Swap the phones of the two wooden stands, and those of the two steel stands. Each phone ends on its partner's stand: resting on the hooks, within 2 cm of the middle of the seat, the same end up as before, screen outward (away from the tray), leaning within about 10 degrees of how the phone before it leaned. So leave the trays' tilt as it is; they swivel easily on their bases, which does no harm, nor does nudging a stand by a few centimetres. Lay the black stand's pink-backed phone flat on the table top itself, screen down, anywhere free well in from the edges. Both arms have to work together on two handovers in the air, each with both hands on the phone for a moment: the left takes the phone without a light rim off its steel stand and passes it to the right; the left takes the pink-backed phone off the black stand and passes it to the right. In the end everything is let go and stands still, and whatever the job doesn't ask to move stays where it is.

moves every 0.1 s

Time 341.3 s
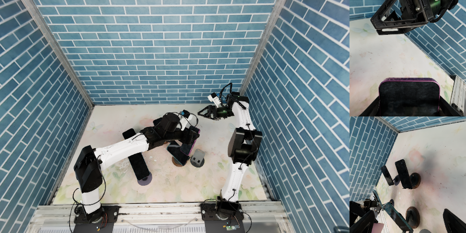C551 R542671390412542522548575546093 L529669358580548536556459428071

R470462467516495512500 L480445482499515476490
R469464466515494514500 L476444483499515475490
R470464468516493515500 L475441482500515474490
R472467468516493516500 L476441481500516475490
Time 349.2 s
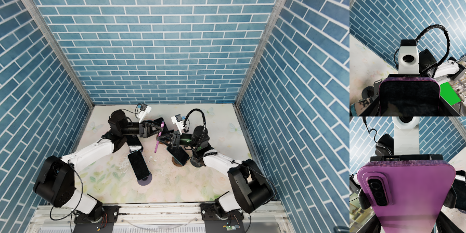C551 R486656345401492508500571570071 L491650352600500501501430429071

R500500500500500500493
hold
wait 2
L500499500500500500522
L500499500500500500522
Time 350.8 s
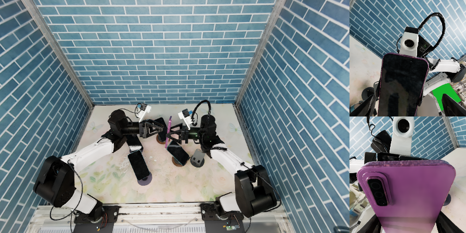C551 R498656351400506507509556582071 L491649353600500501501430428092

R525527505504496480490 L500502499
R521526503501496482490
R524533503495496480490 L493501497500502500500
R527541500490496477490 L486501495500503500500
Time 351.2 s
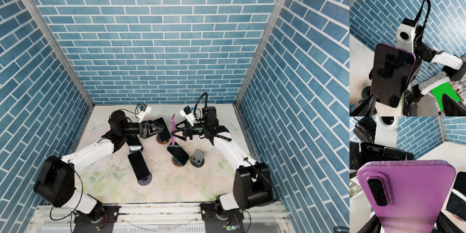C551 R504661357403524508519548586071 L491650352600500501501429429092

R531541499487496474490 L477503494501504501500
R533538495486496473490 L471502495503504502500
R533535490486495473490 L468507502505504503500
R532532489486494473490 L468514508505504505500
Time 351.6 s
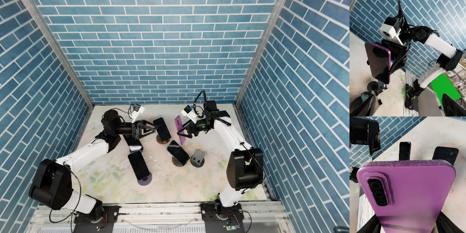C551 R513672363415552506534545583071 L481651353600502500501432427092

R531531489487494474490 L472523516505504507493
R530529491487494474490 L475525521505504508493
R529528491488494474490 L480525526507503509486
R530527494490494473490 L481528528506502510486
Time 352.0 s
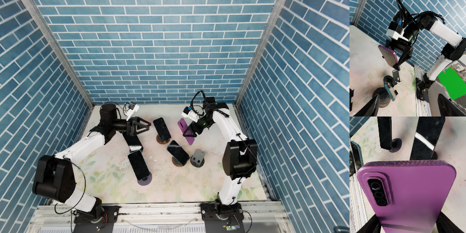C551 R521680367433574501543537582071 L473657361600510501507439421077

R530527495491495473490 L483531528507502511486
R530527496491495473490 L483532527507503512486
R531527497491495473490 L484533527507503512486
R530528497491495473490 L484533527506503512486
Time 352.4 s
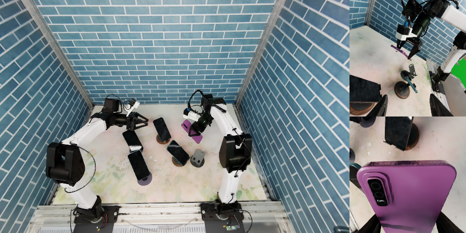C551 R530689373457590500550524583071 L469664373598521502512450414056

R529529501494495473490 L486532526506503512486
R529529505496495473490 L487532526506503511486
R521520501496496481490 L490524515503502508491
R522521504496496481490 L491524516502502507500
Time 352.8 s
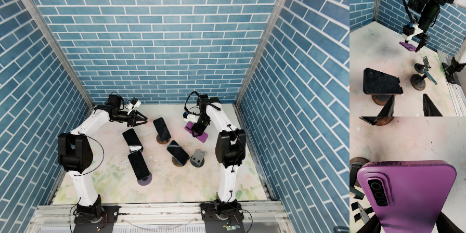C551 R538697378481598500551510585071 L466672382595530502515459410039

R524523506497496480490 L491525520502502507500
R524528507497496479490 L492524526504501506500
R522530505496497481490 L493525522503501504500
R519526503496497484490 L494521516502500503500
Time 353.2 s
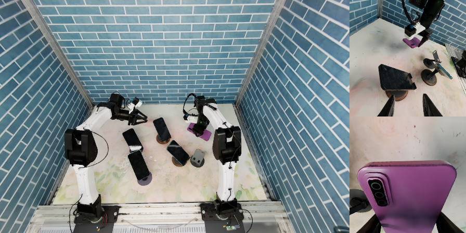C551 R544705384500600503550497586071 L464678389593536503516467407039

R515520499495498488490 L496514513
R510517492493498491490 L498510509
R507516486491499494490 L499508507498500500500
R504515483490499496490 L499508505497500499500
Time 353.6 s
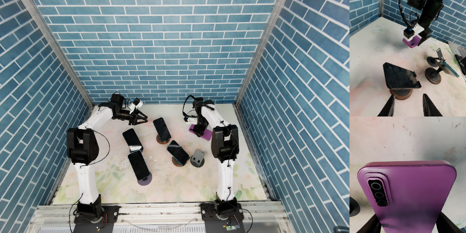C551 R546709386508600504549493587071 L464680391593537504516469406039

R503515481490499497490 L500508504496501499500
R503516479489500497490 L500507504496501499500
R502517478488500498490 L500507503496501499500
R503519476487500498490 L500507500494500499500
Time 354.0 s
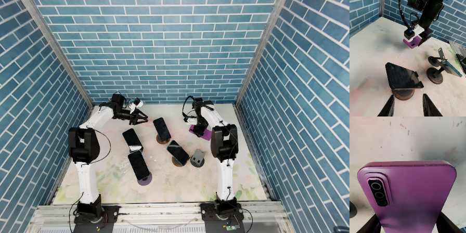C551 R547711387510599503549492587071 L464681392593537504516469406039

R503519475487500498490 L500507499494500499500
R503515476488500498490 L500507499494500499500
R502512476489500498490 L500507499494500499500
R502510477489500498490 L500507499494500499500
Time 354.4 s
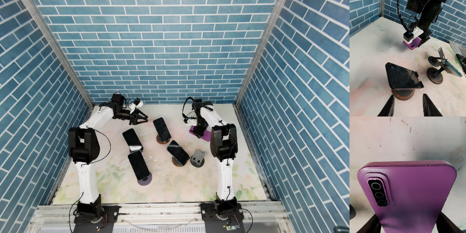C551 R547713386511599502549493587071 L464682392593537504516469406039

R502510477489500499490 L500507499494500499500
R502510477489500499490 L500506499494500499500
R502510477489500499490 L500502499495500498500
R502509478489500499490 L500498499497500498500
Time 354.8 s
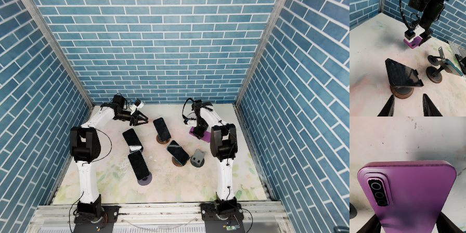C551 R547714385511599500549495587071 L464685392593537502517465408039

R501506482491500499490 L500495499
R500502488494500500490 L501494500
R500500493 L500495500
R500499497 L500496500
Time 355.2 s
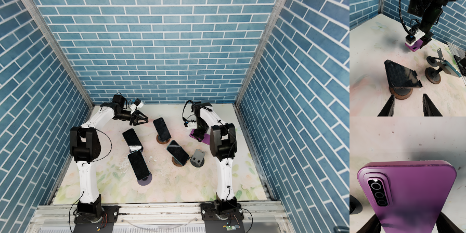C551 R548716381512599492549501587071 L465683392593536502516464408039

hold
hold
hold
hold
L500503502493497500500
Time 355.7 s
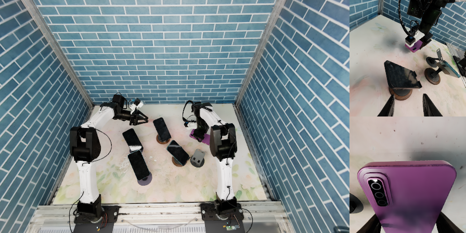C551 R548716380513599492549501587071 L464683392593536502516463408039

L500506505485494500500
L500509507478491500500
L500512509475490499500
L501514510474489499500
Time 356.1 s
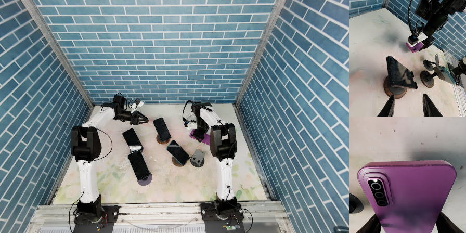C551 R548716380512599492549501587071 L464685393593536502523445420039

L502514510474489499500
L503513510475490500500
L503513508477491500500
L503511508481492500500
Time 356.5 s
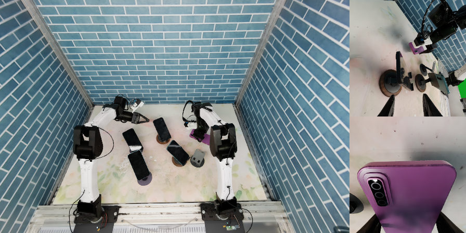C551 R548716380512599492549501587071 L465689395593536502529428436039

L504510505484493500500
L505509504487495500500
L505512503487496500500
L505513501490497500500
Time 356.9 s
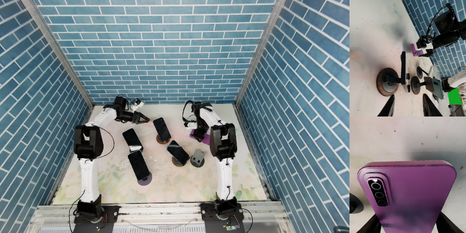C551 R548716380512599492549501587071 L465691396593536503532419452039

L505511501494498501500
L505506500
L504506499
L504506499
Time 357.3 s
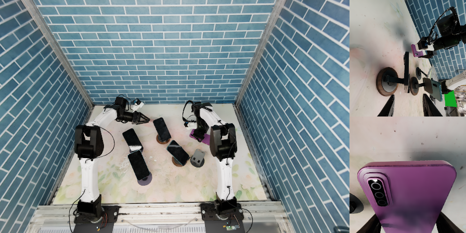C551 R548716380512599492549501587071 L465691397593535503533417456039

L504506499
L502506499
L502505499
L502503499
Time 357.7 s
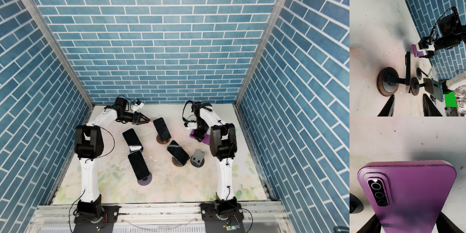C551 R548716380512599492549501587071 L465692397593535503533417456039

L502502499
L501502500
hold
hold
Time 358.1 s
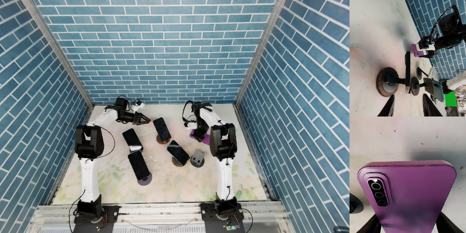C551 R548716380512599492549501587071 L465693397593536503533417455039

hold
hold
hold
hold
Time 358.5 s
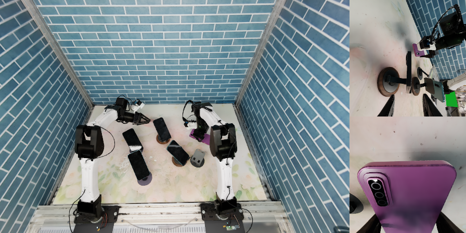C551 R548715380512599492549501587071 L465693397593536503534417455039

hold
R499508506504500499490 L512502505501499500500
R498516511507500499490 L525505510502497500500
R499521508506500498490 L531508507
R500523500502500498490 L532510503501499500500
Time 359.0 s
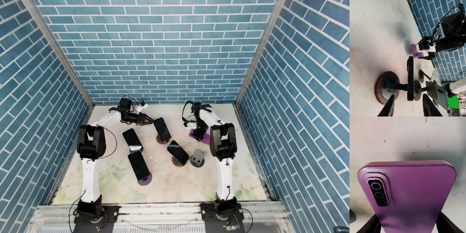C551 R547719383512599497549497587071 L472696397593537503535417456039

R501519496 L524505503
R502518493499500498490 L516502505502499499500
R502516491497500498490 L510504502500499499500
R503514489497500498490 L508505499499500499500
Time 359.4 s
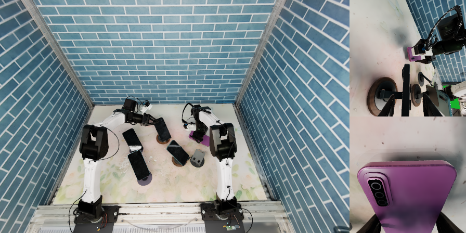C551 R547723383512599497549497587071 L478696397593537503534418455039

R502511491497500498490 L506506498
R502510491497500498490 L504504499
R502507493 L503503500
R502507493 L502503501
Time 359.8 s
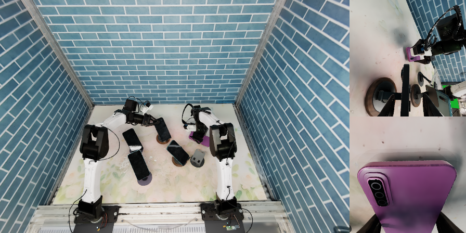C551 R547723382512599497549497587071 L479697397593537503534417455039

R502507493498500498523 L501503501500500499493
R502507493498500498523 L501503501500500499493
R502506493498500499515 L501503500499500499486
R501504495 L501503500499500500486
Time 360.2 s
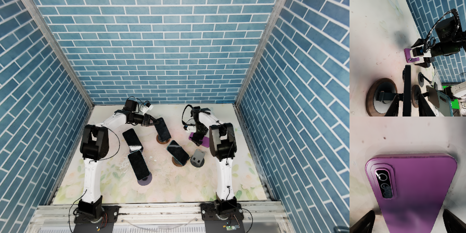C551 R547725381513599495549498587093 L479697397593536503534417455024

R501502497 L501502499499500500486
L501500499500500500488
L501499499500500500490
L500498500500500500493
